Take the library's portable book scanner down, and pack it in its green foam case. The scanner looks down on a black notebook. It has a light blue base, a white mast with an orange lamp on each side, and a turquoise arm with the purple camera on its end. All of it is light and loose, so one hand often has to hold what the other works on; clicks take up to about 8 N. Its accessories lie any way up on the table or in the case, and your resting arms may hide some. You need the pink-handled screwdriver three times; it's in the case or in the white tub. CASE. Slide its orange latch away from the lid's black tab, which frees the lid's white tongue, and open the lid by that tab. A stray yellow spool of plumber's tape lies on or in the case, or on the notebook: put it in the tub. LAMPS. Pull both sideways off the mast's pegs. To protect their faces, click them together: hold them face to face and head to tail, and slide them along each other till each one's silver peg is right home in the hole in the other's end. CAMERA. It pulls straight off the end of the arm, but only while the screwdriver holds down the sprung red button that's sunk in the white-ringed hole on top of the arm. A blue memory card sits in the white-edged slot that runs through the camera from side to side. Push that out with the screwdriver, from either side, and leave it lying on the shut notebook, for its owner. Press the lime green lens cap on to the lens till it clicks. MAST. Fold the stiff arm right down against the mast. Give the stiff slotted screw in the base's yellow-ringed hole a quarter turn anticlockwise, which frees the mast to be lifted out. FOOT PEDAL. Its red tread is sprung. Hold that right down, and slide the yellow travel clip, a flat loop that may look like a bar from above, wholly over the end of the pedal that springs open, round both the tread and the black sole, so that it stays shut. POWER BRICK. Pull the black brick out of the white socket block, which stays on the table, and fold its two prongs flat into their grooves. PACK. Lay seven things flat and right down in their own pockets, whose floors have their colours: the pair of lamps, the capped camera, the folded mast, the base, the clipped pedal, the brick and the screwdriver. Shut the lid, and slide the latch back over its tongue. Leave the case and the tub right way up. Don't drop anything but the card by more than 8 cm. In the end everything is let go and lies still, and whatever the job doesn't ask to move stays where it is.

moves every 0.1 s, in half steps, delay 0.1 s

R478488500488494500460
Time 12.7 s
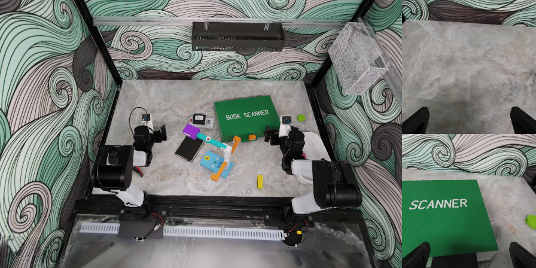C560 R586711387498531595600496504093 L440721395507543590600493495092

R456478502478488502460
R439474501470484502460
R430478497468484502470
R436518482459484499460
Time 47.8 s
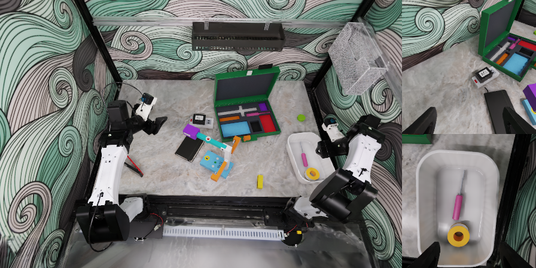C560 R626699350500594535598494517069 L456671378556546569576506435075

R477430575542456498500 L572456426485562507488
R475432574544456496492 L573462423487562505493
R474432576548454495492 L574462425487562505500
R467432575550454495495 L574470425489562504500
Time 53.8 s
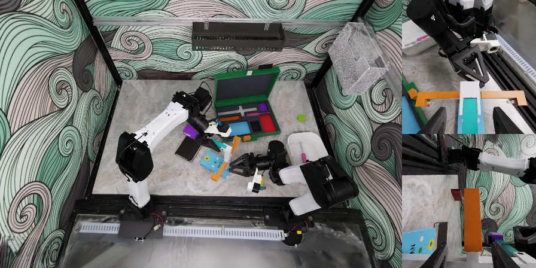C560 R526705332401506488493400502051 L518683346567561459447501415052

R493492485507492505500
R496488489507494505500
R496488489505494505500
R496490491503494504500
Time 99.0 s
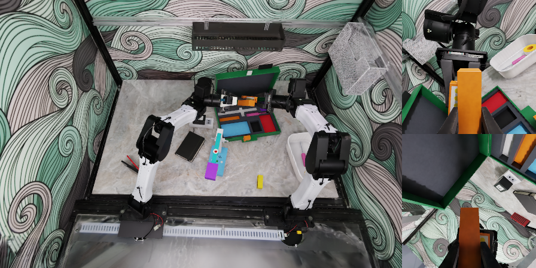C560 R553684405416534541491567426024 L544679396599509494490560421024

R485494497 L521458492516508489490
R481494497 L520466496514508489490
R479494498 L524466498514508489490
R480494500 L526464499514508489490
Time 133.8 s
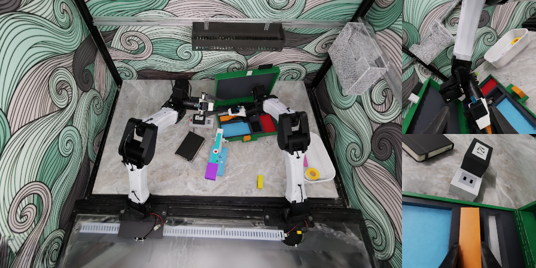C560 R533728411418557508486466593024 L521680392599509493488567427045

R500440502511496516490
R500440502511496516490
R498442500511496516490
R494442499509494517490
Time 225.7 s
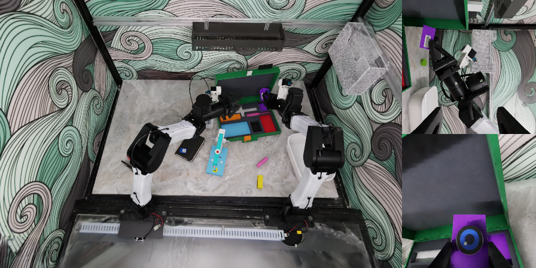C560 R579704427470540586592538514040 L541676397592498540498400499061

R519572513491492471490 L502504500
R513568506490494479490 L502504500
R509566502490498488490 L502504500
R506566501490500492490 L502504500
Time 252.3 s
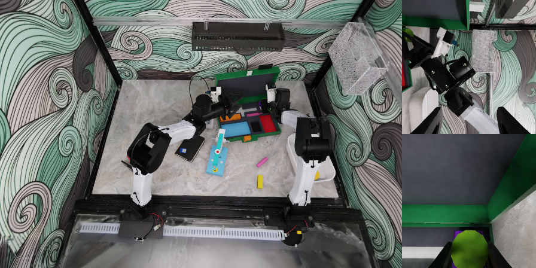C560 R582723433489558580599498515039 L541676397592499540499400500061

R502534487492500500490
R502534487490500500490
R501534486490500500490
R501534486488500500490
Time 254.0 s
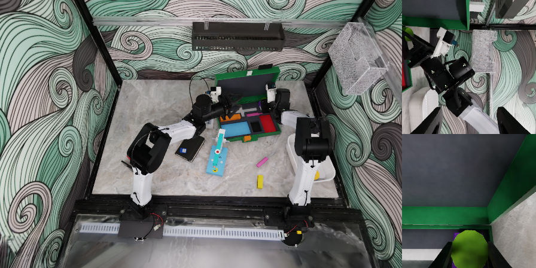C560 R582723434489557581599498515039 L541676397592499540499400500061

R499484484494500499490
R499482486494500501490
R499482486494500501490
R498484488
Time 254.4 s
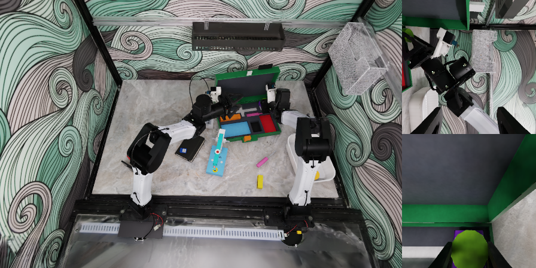C560 R582723433489559580599498515039 L541676397592499540499400500061

R499482494
R498474502
R499476504
R499480506
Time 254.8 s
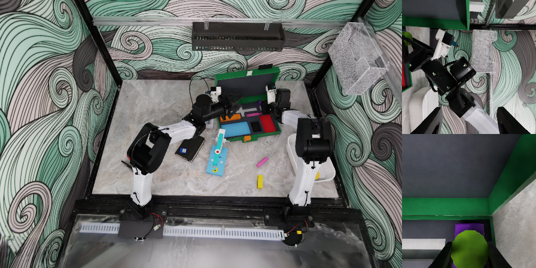C560 R582723431489562578599499515039 L541676397592499540499400500061

R499482506506500499490
R500484508506500499490
R500484508506500499490
R498486509506498501490
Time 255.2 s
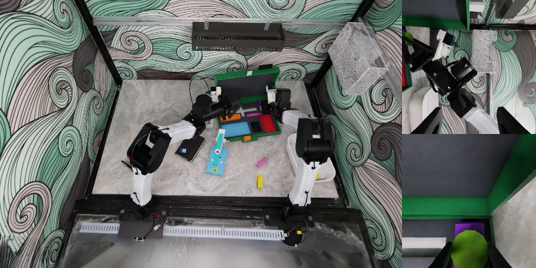C560 R582723430489563577599499515039 L541676397592499540499400500061

R498486509506498501490
R500486508506500499490
R500486508506500501490
R500486508
R500486508
R500486508
R500486508
R500488508
R500488508
R499488506
R499490506
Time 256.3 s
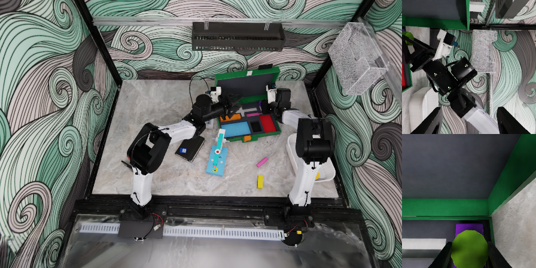C560 R582722431489562578599499515039 L541676397592499540499400500061

R499492504
R498494502
hold
hold
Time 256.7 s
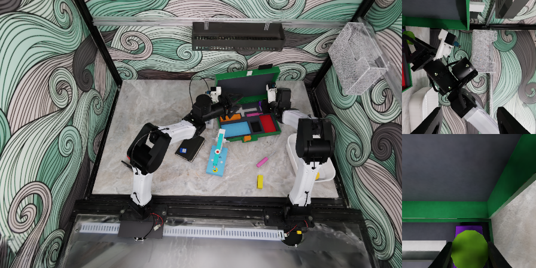C560 R582722431489561579599498515039 L541676397592499540499400500061

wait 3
R498506500498500498490
R498512500496498499490
R498512500
R500512500
R500514498
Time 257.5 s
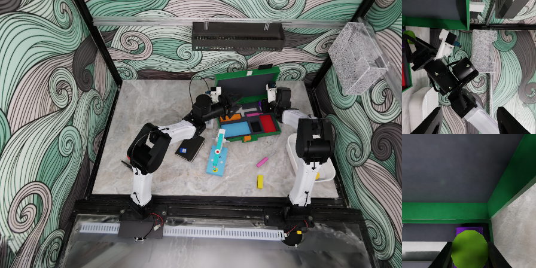C560 R582721432489560579599498515039 L541676397592499540499400500061

R500514498
R500514498
R500514498
R500514498
R500516498
R499516496
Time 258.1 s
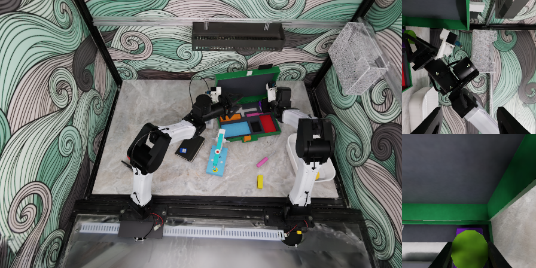C560 R582720432489560579599499515039 L541676397592499540499400500061

R501516496
R502516498
R500514498
R500512500
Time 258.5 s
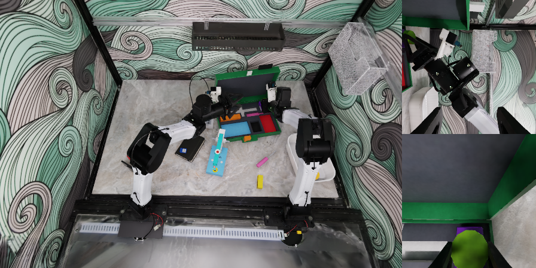C560 R582721432489561578599499515039 L541676397592499540499400500061

R500512500
R500510500
R500504500
hold
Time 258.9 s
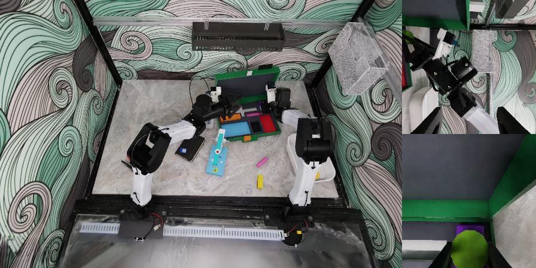C560 R582723431489562578599499516039 L541676397592499540499400500061

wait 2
R500500500
R500504500
R500508500
R500512500
R500518500
R500522502
R500516500
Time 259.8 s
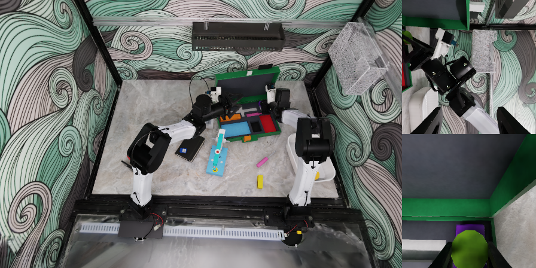C560 R582724431489562577599499516039 L541676397592499540499400500061

R500520498
R501524496
R501524496
R501524494
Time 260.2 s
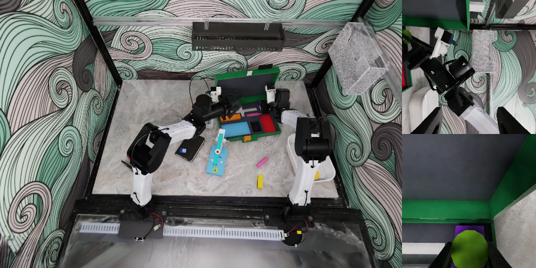C560 R582724432489561578599498516039 L541676397592499540499400500061

R500524492
R500524492
R500524492
R500524492
R501522494
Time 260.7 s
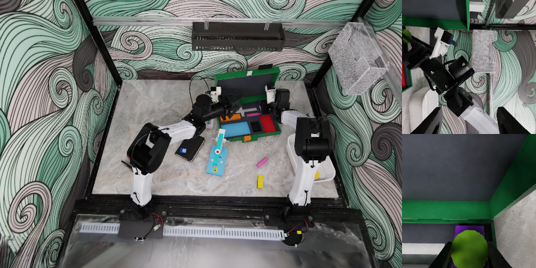C560 R582724432489560579599498516039 L541676397592499540499400500061

R501522494
R501514494
R501512494
R501512494
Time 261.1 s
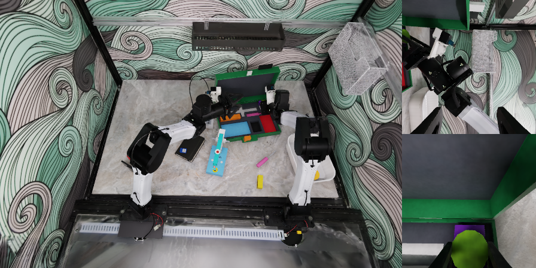C560 R582726432489560579599498516039 L541676397592499540499400500061

R501512494
R501512494
R501512494
R501512494
R501512494
R501510494
R501512494
R501514494 L495484485511508506489
R499518496 L488466468525514512489
R499520496 L481452453534522518494
R500522498 L473434442540526519500
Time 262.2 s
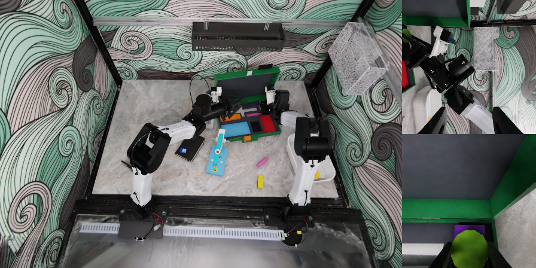C560 R582726432489560579599498516039 L541677396593501537502400496051

R500516498 L469430434544530518491
R500510498 L473442432544532520491
R500506498 L475460431543532524487
R500500498 L475470433541532525491
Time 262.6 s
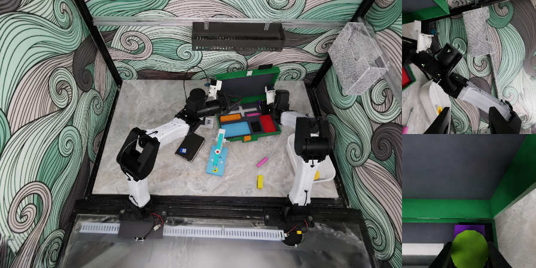C560 R582726432489560579599498516039 L537667388597502525509404475041

R500500498498500500517 L475470433543532524495
R500500498498500500517 L473464434545532522500
R504472487498500500513 L473460434544532520500
R510438476 L474460436544532518500
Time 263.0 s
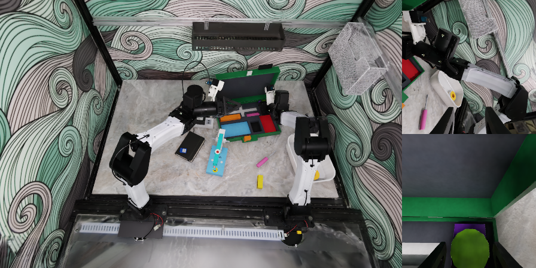C560 R582727432489561578599498516054 L534665380599511512515411457035

R512430475 L476466449535524514500
R516424456509488494500 L477472451533524514481
R519428439517476491500 L476478449531524515481
R519444437516474489500 L477476453529522513490
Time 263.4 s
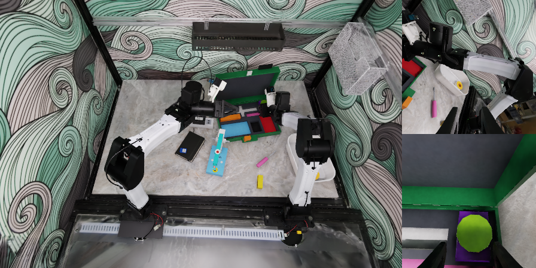C560 R582726426486564575598498519054 L532663374598518503517421441021

R519446439520470486500 L476474448533524512500
R512442443525464483500 L477474441535526512500
R505438450525466483500 L480474445530524511500
R502436447525466479496 L477478441530526511500
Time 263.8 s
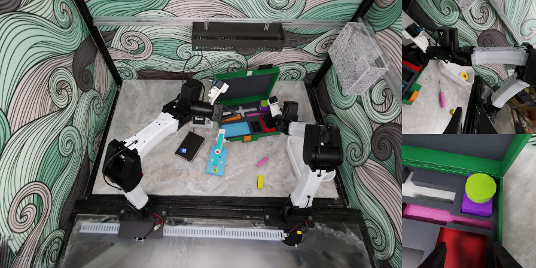C560 R585728412479565573594493533054 L530663369597526497516431429016

R500434445524464477500 L474482440533526512500
R499440449523468480500 L477484443528524511500
R498444445520466476500 L477484441530526511484
R496452438517464472500 L476486437533528512484
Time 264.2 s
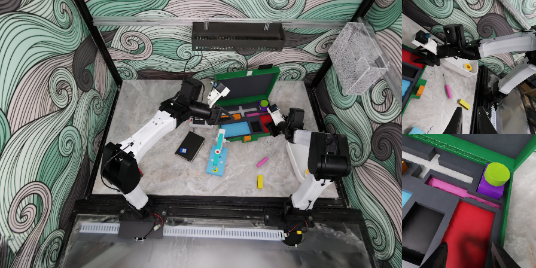C560 R585726402474564572587483547051 L527663364594534492514442420010

R496456446514470477500 L479486443528524511500
R494460436512468475500 L474490440531526513500
R493466428509466472500 L472494438533526514500
R494472436506474477500 L476494449528520511500
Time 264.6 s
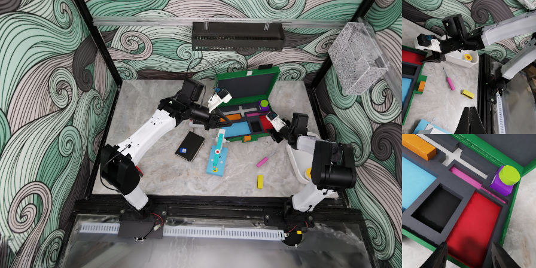C560 R584724392470564571575470559051 L525664358590541486507454411000

R488472433503470473500 L474498446531522513500
R484474428502468469500 L471504444533524514500
R487480439501474475500 L475498454528520511500
R488482433499474472500 L474502450531520513500
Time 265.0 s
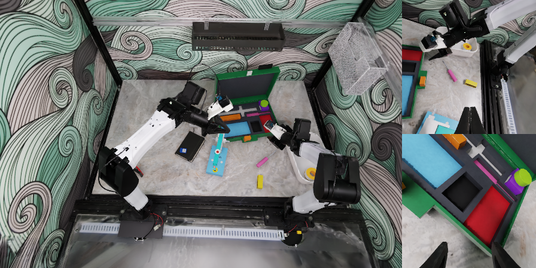C560 R582722382469567567561460568051 L522667352585550483500467406000

R485486430496470468500 L472506446535522514500
R480486416493468463500 L468516439540526517500
R482486412492466459500 L466528435540528519500
R482490414490466455494 L462544436539528523500
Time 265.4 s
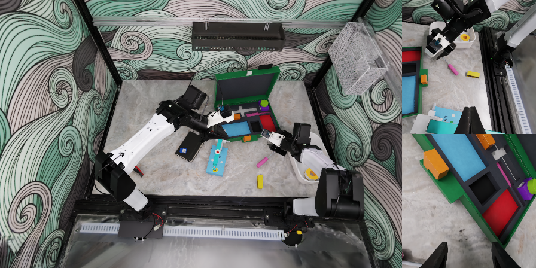C560 R579721373469572562544452576051 L520668345580558483491484402000

R486498415487468454494 L460554438537528526500
R487502419485470454500 L465564443530522521500
R491502420483470454500 L466572449523518516500
R492502426483472452500 L476550468516510509500
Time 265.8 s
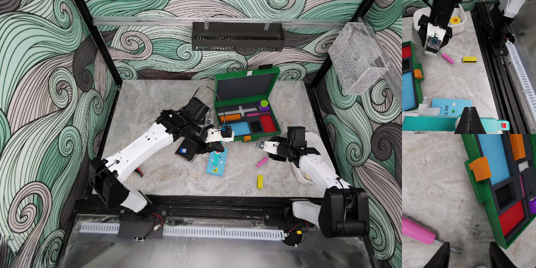C560 R574720363474580554518449584046 L516677336571569483479498402000

R495498430483472452500 L487520486513506502500
R495490440485474452500 L498494498509502496500
R499482451487474454500 L497490494506502497500
R501478459489474453500 L494492491
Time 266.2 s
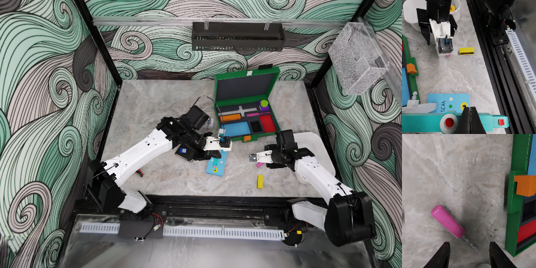C560 R570723353484589542491456589046 L514683334568572485476502403000

R501480461487476454500 L494492489
R501486463483476454500 L494494491
R502486467483476452500 L497498493
R505486475481476455500 L497504494
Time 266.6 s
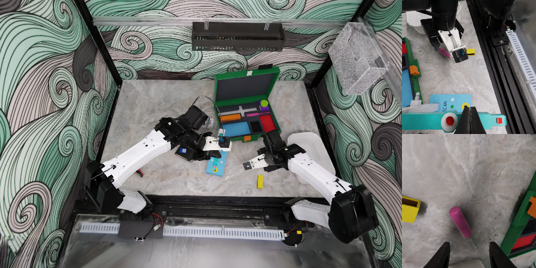C560 R566722348496594534467467588046 L514681334569571486476505403000

R505484481481474455500 L497506494
R505486485481474455500 L497504496
R504484487481472455500
R512492490485480464500
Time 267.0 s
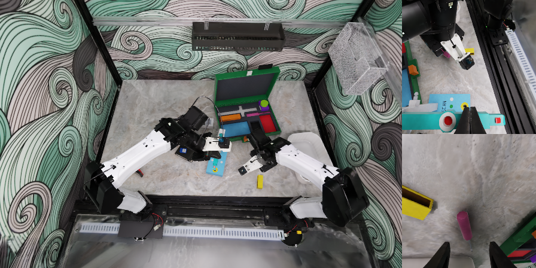C560 R562723347511596525449484584046 L514682333568572486475504403000

R523496494491488473500
R528498495494494481500
R526496495495496485500
R522498496495496487500
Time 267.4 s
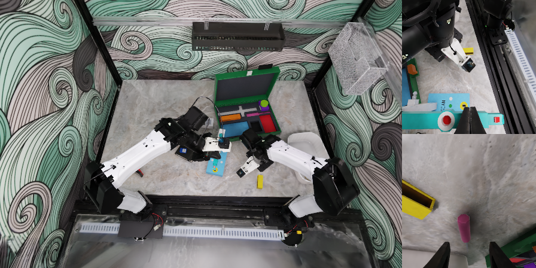C560 R562726347519596521442493581046 L514682333568572485475503403000

R522500498498496488500
R520500498498498488500
R522500496498498490500
R521496494498500490500
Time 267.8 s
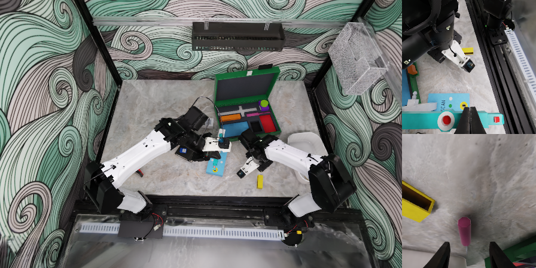C560 R562728348521596521440496580046 L514682333568572485475503403000

R521490492499500492500
R521488492499500492500
R521488492497500493500
R521488490497502493500
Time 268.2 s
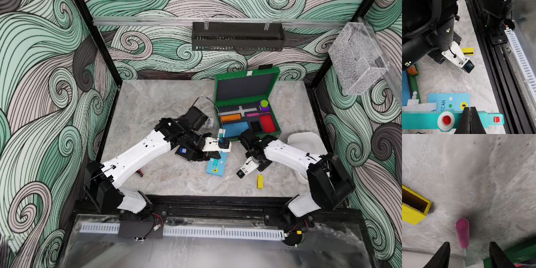C560 R562729348521595521439496579046 L514682333568572485475503403000

R518488488497500493500
R513488492
R507488497
R504490499
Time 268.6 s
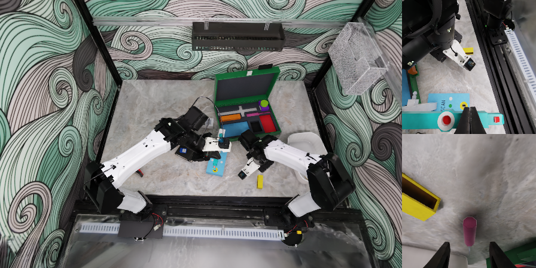C560 R565728347525595519438500579046 L514682333568572485475503403000

R499490504
R497494505
R495496505
R495498505
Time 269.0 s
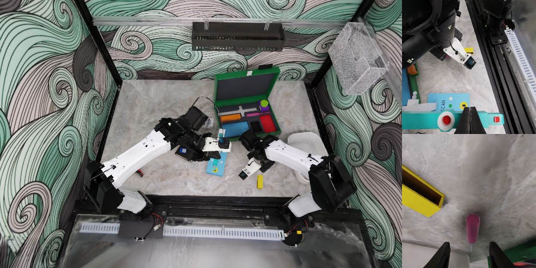C560 R565727346525595519439501579046 L514682333568572485475503403000

R495498505
R496500503
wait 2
L501514496
L501530494
L501546494
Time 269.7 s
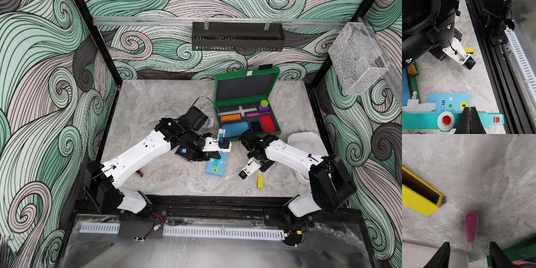C560 R565727347525595520439500579046 L514683333568572485475503403000

L501550496
L498560502
L497570507499496504500
L496574511497496507500
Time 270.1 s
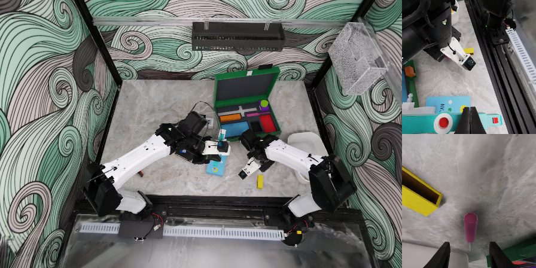C560 R565727347525595520439500579046 L514687333571569485474506404000

L497574515497496507500
L497572519498496509500
L497578525498496511500
L496580533500494512500
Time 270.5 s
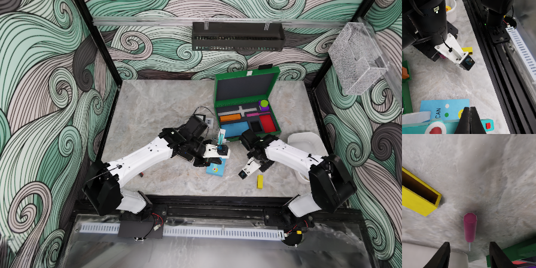C560 R565727347525595520439499579046 L516694332572568483473505404000

L495580538500492512500
L495578540502492512500
L494578542502492510500
L494576544504492509500
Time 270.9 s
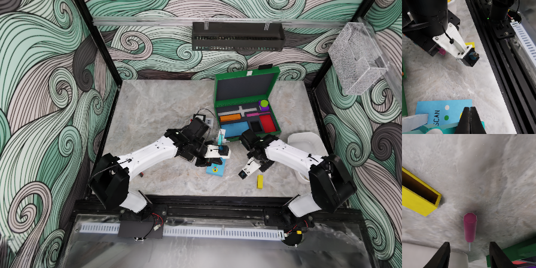C560 R565727347525595520439499579046 L517701335571568482472503404000

L493574548504492509500
L495570552506492511500
L496566556506492509500
L490538534508494509500
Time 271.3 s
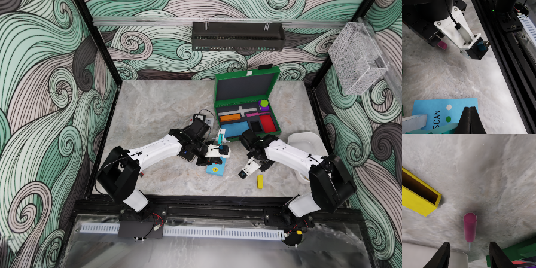C560 R565727347525595520439499579046 L518709339570568481473501404000

L485506515509494506500
L474476503509494504500
L464460494509494504500
L453448497505496505500
